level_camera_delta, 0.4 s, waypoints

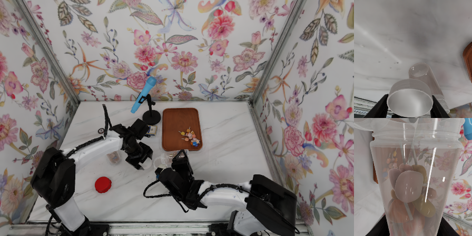R 32 734 399, 8 26 96, -28 -92 27, 54. L -138 793 400, 29 96 1, 56 -17 81, 55. Camera 894, 0 76 64, 100 0 0

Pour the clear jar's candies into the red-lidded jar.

R490491505497493480482 L497509498499499502485
